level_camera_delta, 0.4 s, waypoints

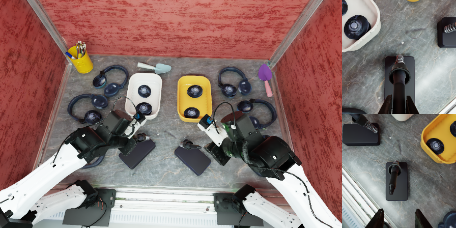R 140 646 192, -37 87 33, 68 1 73, 34. L -136 731 241, 32 88 34, 73 1 -69, 16. Camera 901, 1 90 43, 100 -1 0

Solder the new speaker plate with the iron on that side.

R494508489501500501499 L500499500500500500484
